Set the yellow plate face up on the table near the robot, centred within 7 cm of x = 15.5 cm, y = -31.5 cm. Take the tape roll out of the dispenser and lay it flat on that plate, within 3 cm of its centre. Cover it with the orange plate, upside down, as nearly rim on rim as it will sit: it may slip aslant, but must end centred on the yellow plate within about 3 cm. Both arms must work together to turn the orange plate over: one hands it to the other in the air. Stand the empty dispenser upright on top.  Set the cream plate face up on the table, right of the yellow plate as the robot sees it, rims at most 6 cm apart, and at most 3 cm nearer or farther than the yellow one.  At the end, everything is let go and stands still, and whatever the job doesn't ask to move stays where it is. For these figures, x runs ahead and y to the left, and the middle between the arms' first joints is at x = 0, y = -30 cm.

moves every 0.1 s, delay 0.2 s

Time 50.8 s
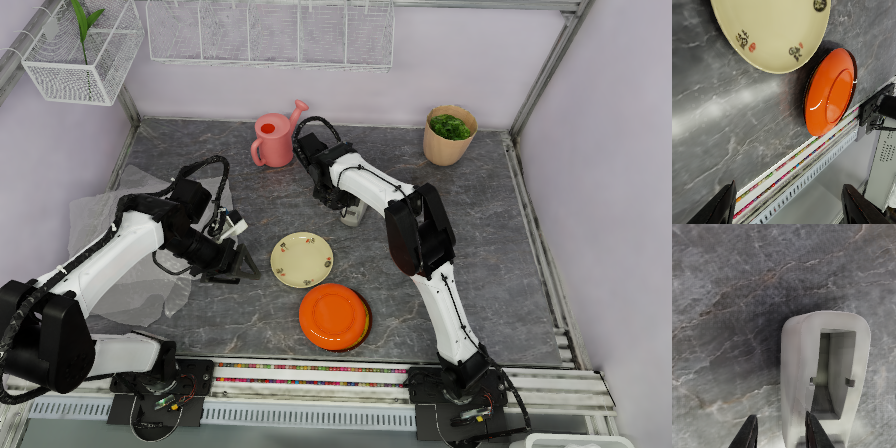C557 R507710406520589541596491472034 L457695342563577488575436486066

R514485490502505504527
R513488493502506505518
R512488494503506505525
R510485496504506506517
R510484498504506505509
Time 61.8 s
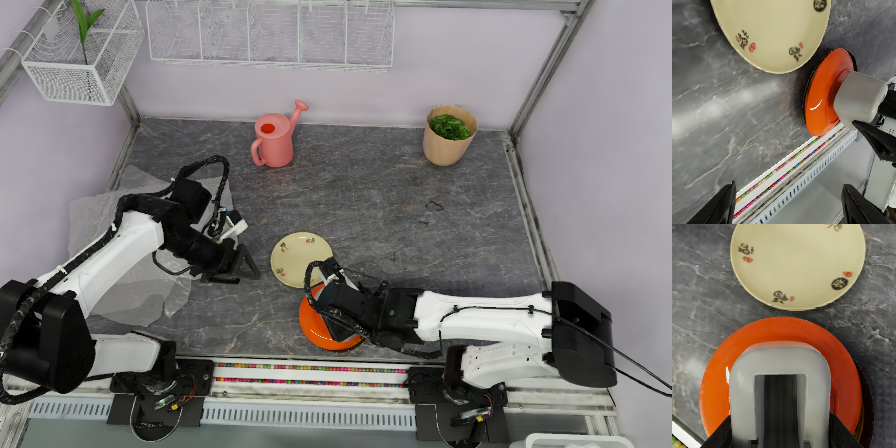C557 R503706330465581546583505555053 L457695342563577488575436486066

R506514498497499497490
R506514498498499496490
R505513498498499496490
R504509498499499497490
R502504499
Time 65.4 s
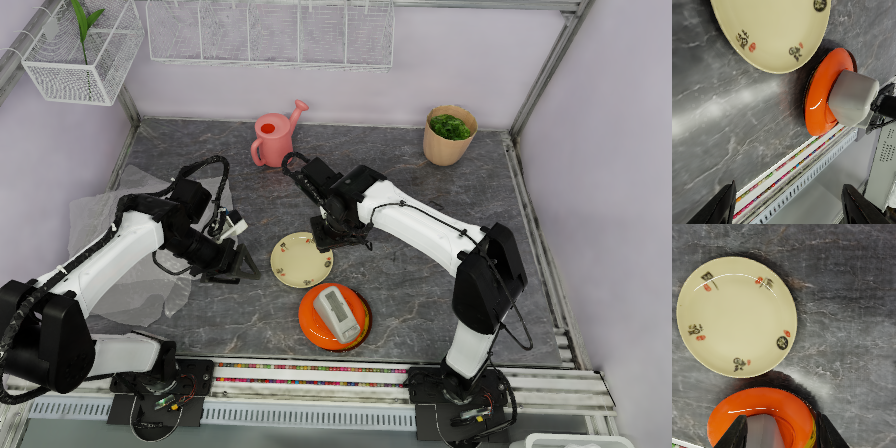C557 R501695364491599514596505528037 L457695342563577488575436486066

R496532514489502496494
R496521509492501498500
R498508502496500499500
R498501500
hold
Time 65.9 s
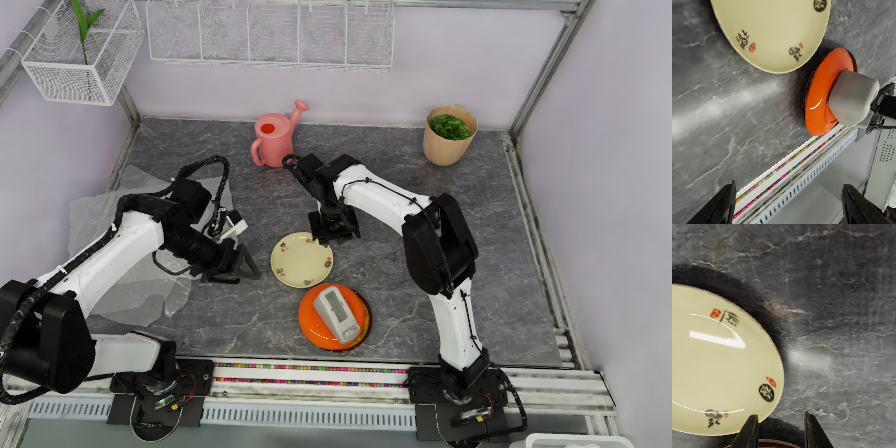C557 R501710371498600500597502522028 L457695342563577488575436486066

hold
R499507498
R499514498
R499524498
R499533497
R500533496
R498528498
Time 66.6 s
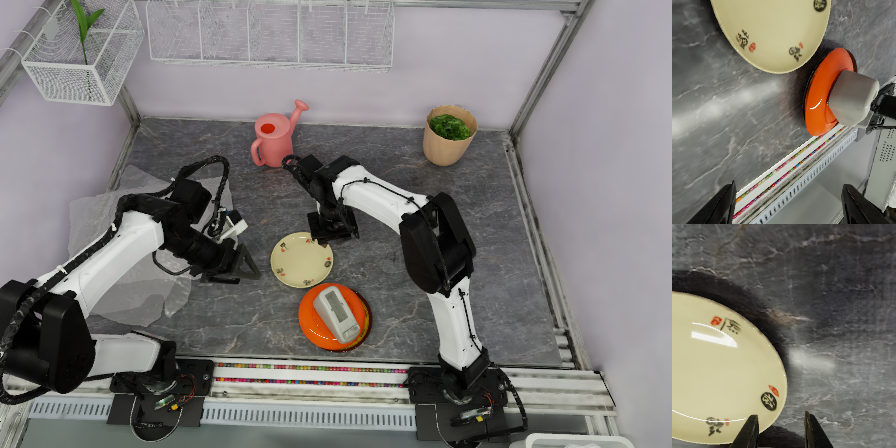C557 R501713371498600499597502522028 L457695342563577488575436486066

R497518499
R497511500
R499508498
R500507497
R501507496
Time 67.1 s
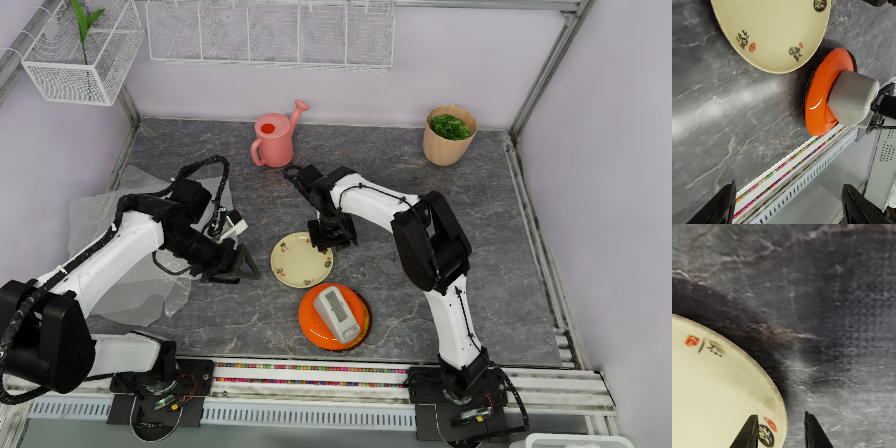C557 R500719372497600500597503522028 L457695342563577488575436486066

R502507495
R502507496
R501505497
R500502499
hold
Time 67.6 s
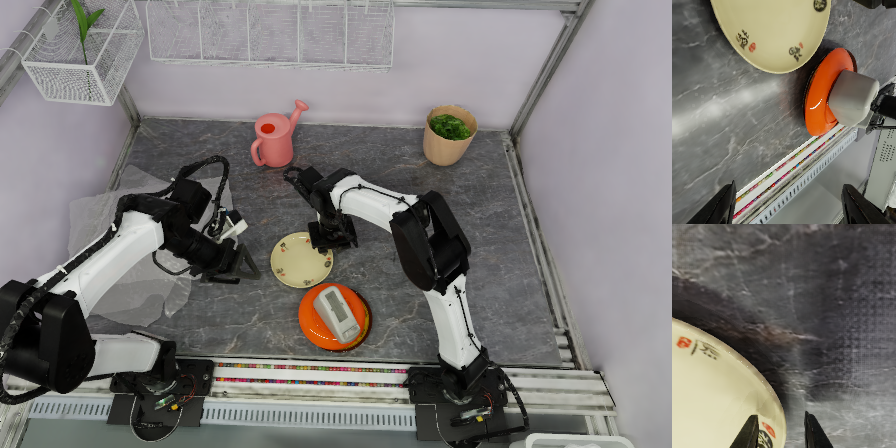C557 R501721371498600498597502522028 L457695342563577488575436486066

hold
hold
R500499500499500501472
R500499500499500501472
R500499500500499500490
R500499499500499500491
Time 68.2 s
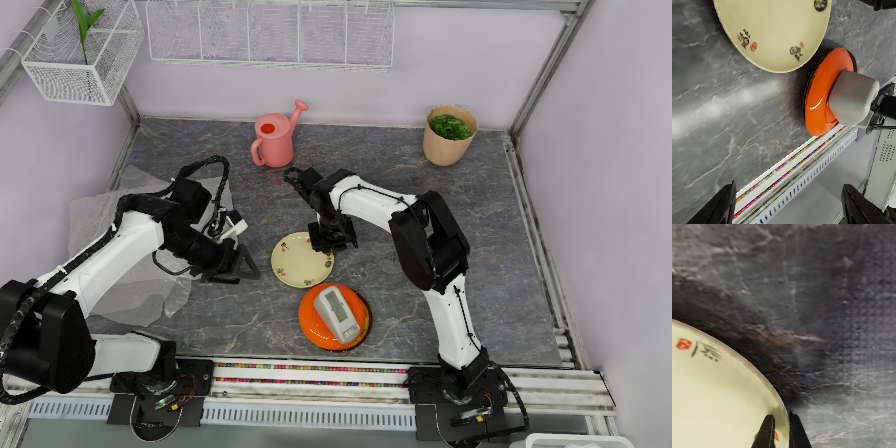C557 R500721371497600498597503522010 L457695342563577488575436486066

R500500500500499500491
hold
R501491502499500502491
R501482505499500504491
R501467509496500515491
R502453514493500525492
R509445517493500531492
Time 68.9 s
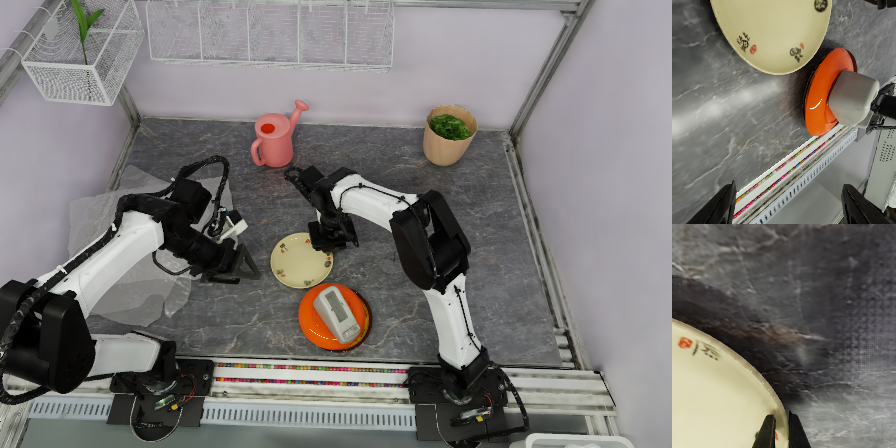C557 R500719371493600494597508523008 L457695342563577488575436486066

R512439518495500533494
R529451512498498526495
R544464507499496518500
R559476502500496511500
R567484499500496507496
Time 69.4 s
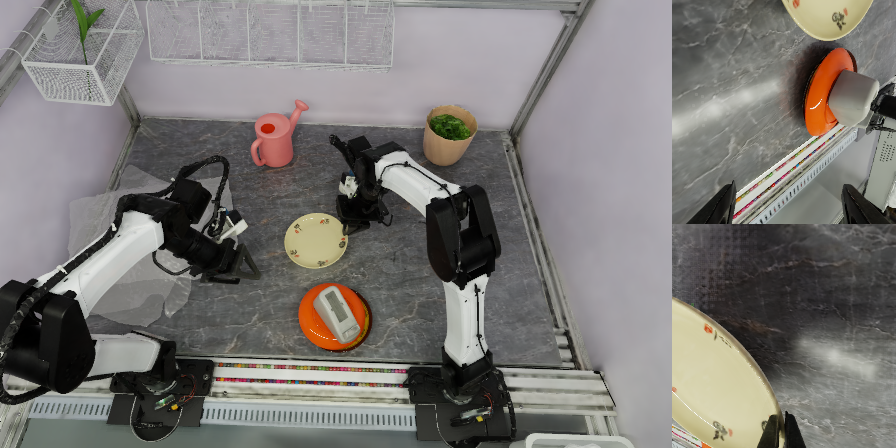C557 R514707379465593489592536517005 L457695342563577488575436486066

R567487491501496506496
R565487486503496505496
R563487477503497505496
R561488472504498505496
R558491464504500504496
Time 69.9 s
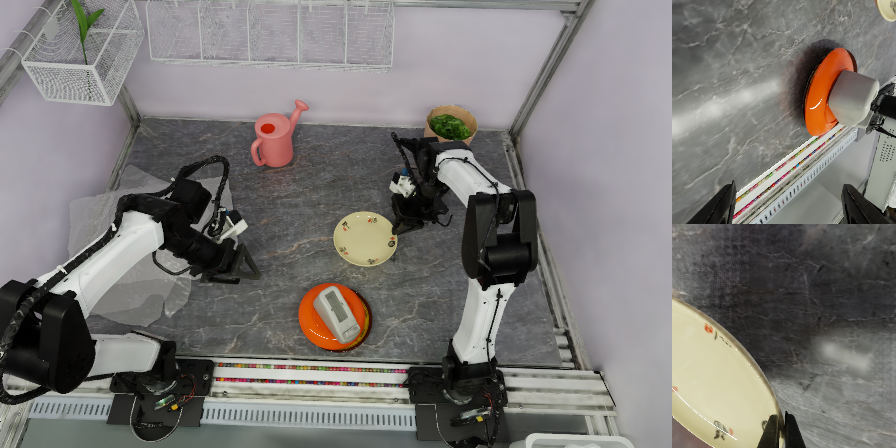C557 R544707376462592488591540514005 L457695342563577488575436486066

R555494459503500503496
R544495452503500502496
R536497449503500502496
R521498441503501501496
R512499437503502500496
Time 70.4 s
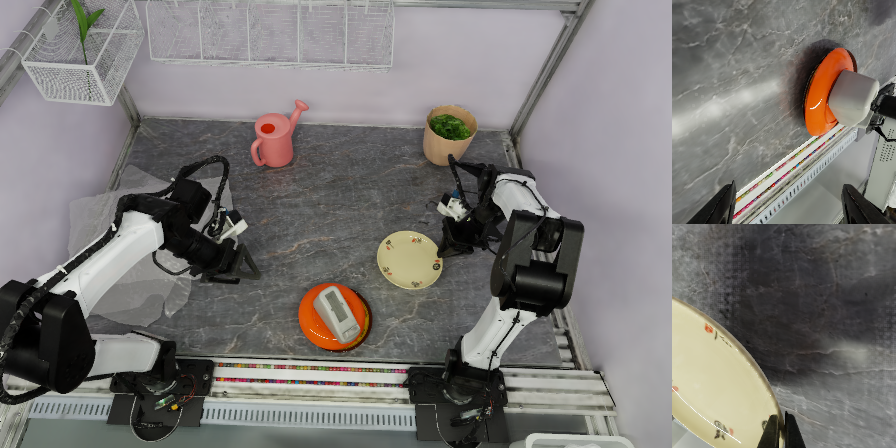C557 R566708359458590491590542508005 L457695342563577488575436486066

R502499437503502500496
R498500440503502500496
R497500454
R496499465500501501496
R497497481
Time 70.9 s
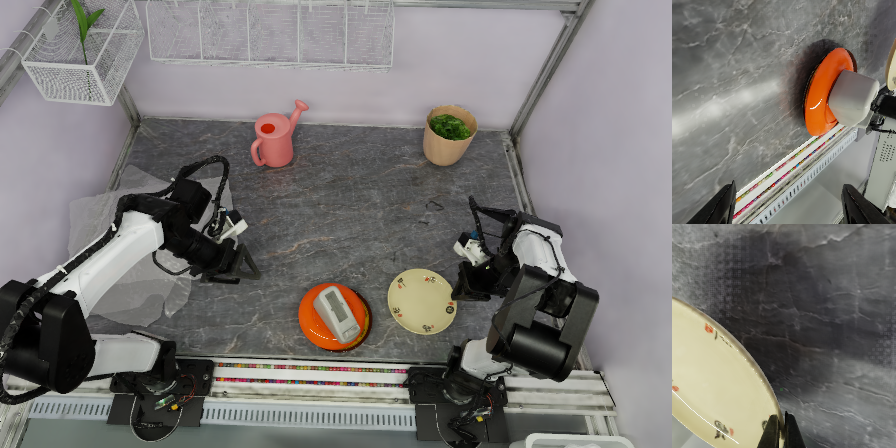C557 R568710334458591496591542505005 L457695342563577488575436486066

R497497489
R497496493
R497496494
R497496494
R497496494
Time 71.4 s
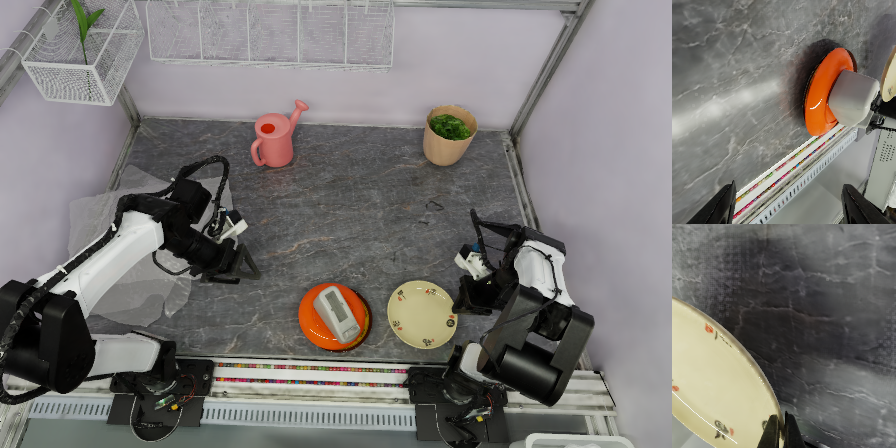C557 R568710331458591496591542506005 L457695342563577488575436486066

R497496495
R498497496
R499499498
hold
hold
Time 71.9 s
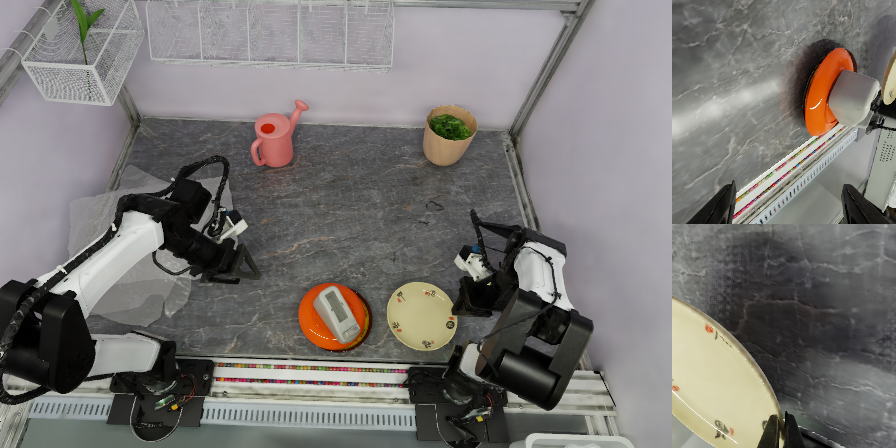C557 R567709329458590495590543505005 L457695342563577488575436486066

hold
R500506501499500499496
R500513501497500499496
R500522502495500499496
R502529504494500498496
R503527506496500497496
R504522507499500496496
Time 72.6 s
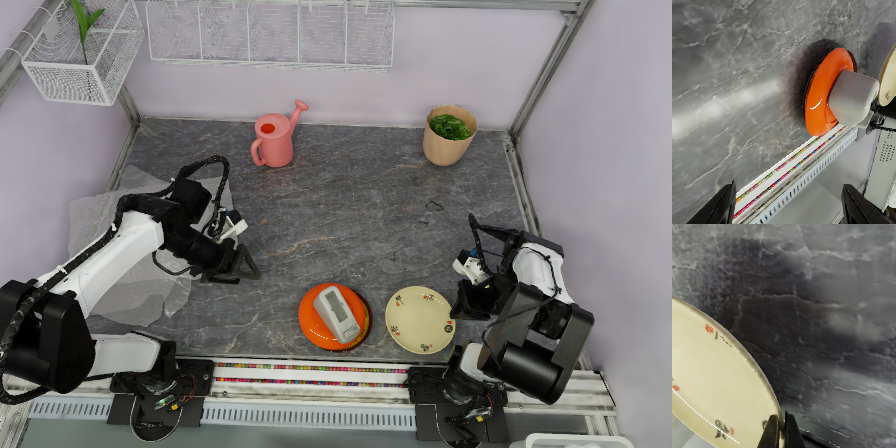C557 R566714328456589490589545502005 L457695342563577488575436486066

R504514508501501496496
R503509507501501497496
R503505505
R502504504
R501504503
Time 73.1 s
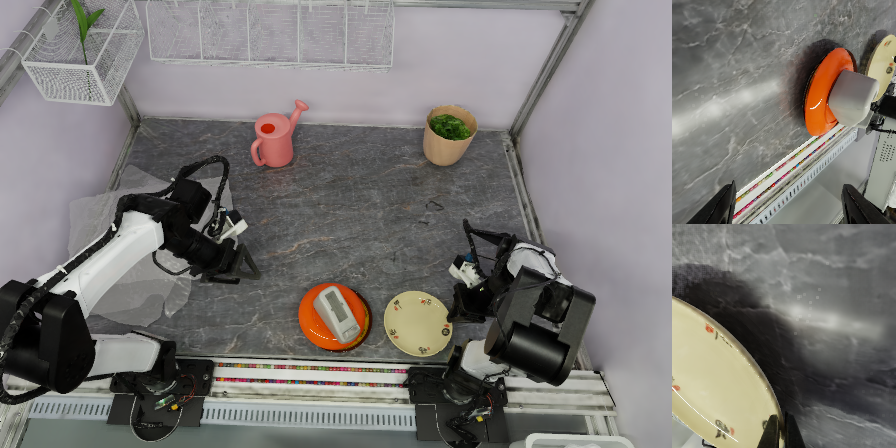C557 R567719329457590490590543502005 L457695342563577488575436486066

R501503502
R501503502
R501502501
hold
hold
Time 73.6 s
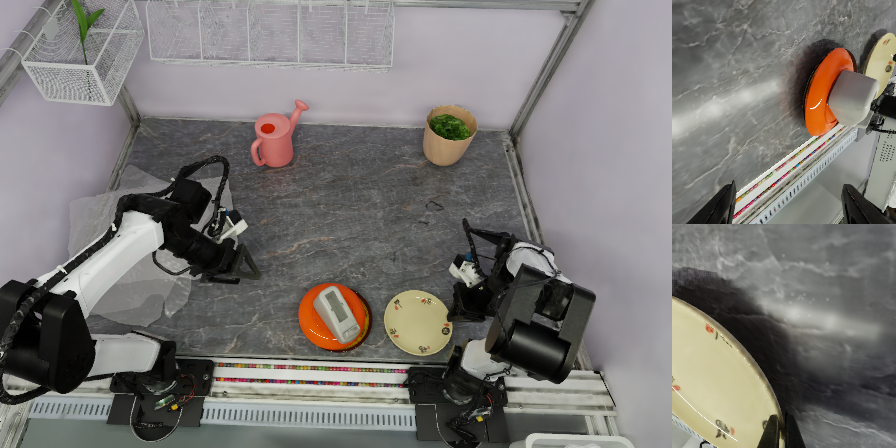C557 R567720330458590489591542501005 L457695342563577488575436486066

hold
hold
R500499500500499500518
R500499500500499500518
R500499500500499500514
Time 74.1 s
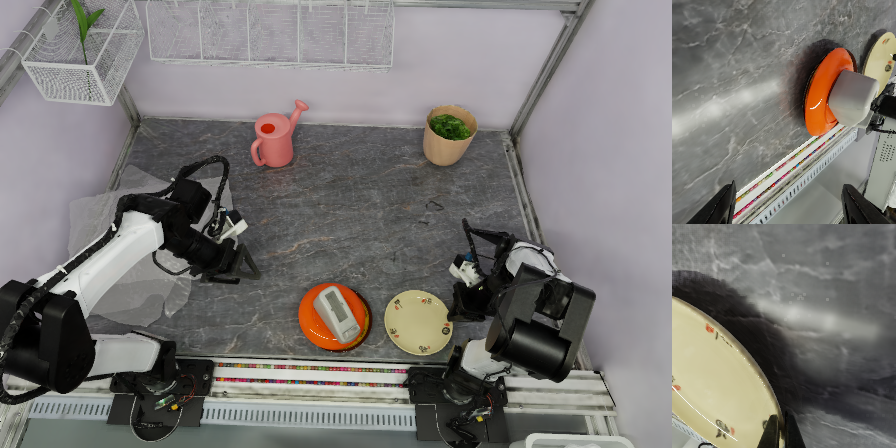C557 R567720330459590489591542501008 L457695342563577488575436486066

hold
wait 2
R502492500
R503484501
R509467506
R514453511
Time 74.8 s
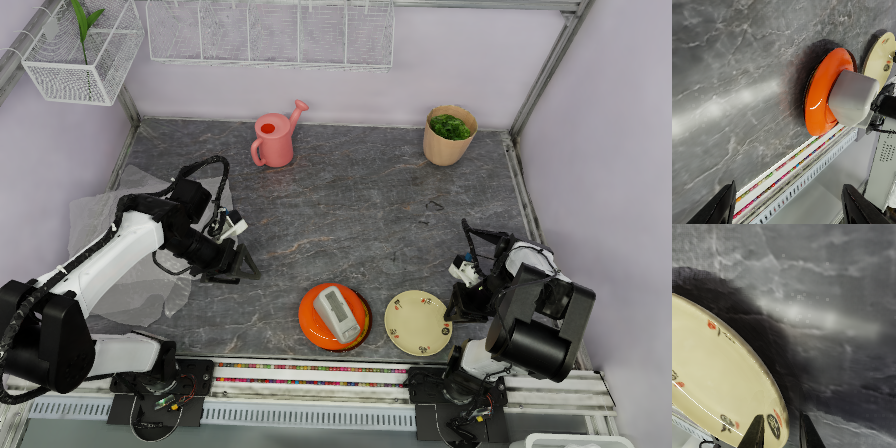C557 R567719329458590488591542501022 L457695342563577488575436486066

R519448521
R521449526
R516463520
R511475512496500502500
R505486500496500502500
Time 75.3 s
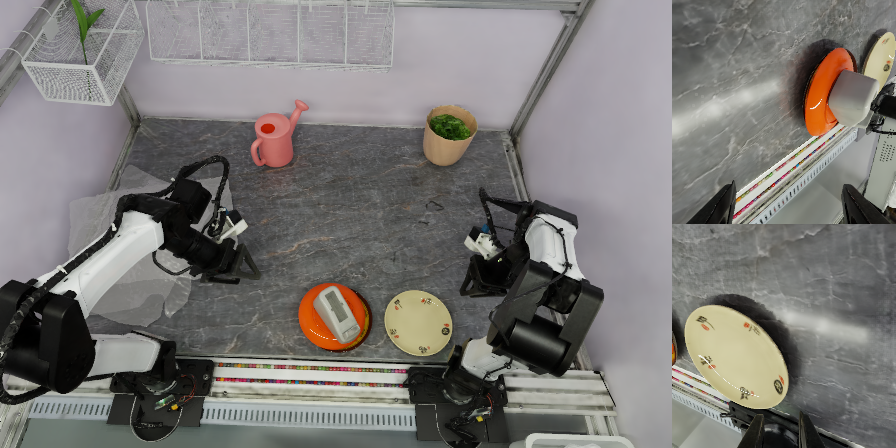C557 R575701341460591492591540504022 L457695342563577488575436486066

R503492497
R502495497
R503497498
R504498500
R504498501
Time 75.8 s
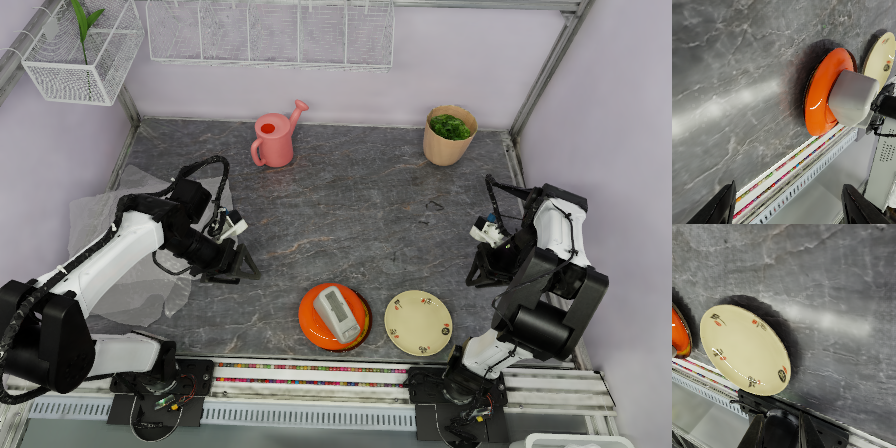C557 R575698341458590488590543502022 L457695342563577488575436486066

R503498501
R502499501
hold
hold
hold
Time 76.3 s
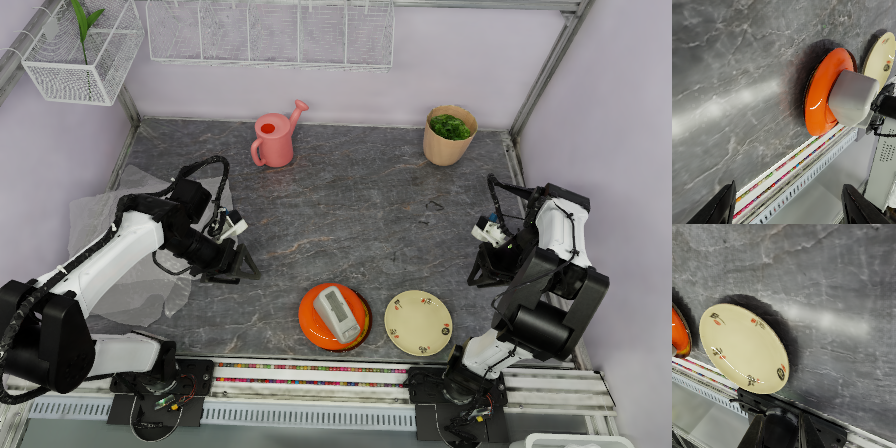C557 R576697341458590488591542502022 L457695342563577488575436486066

hold
hold
hold
hold
hold
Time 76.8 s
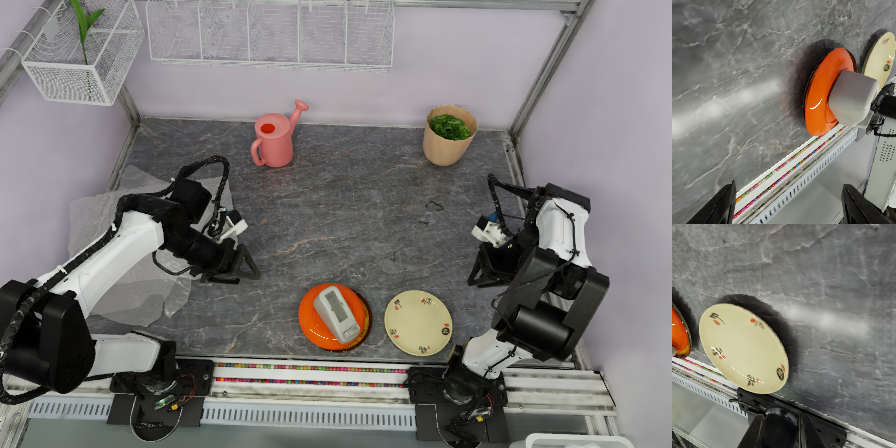C557 R576697341458590488591542502022 L457695342563577488575436486066

hold
hold
hold
hold
hold
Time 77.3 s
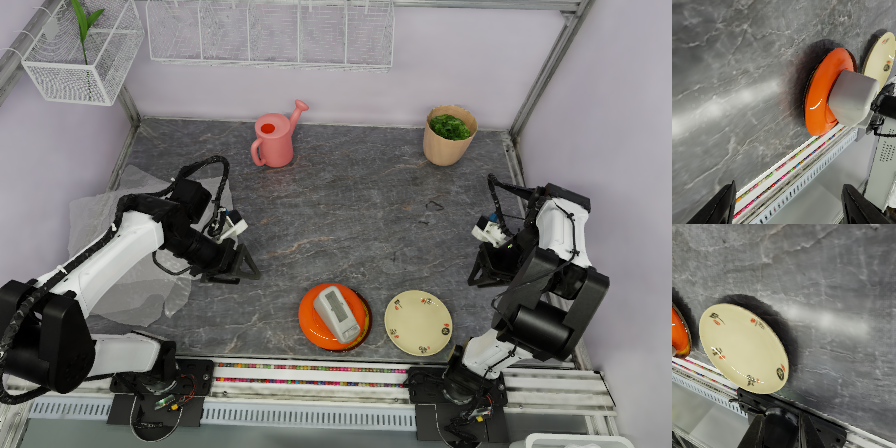C557 R576697341458590488591542502022 L457695342563577488575436486066

done
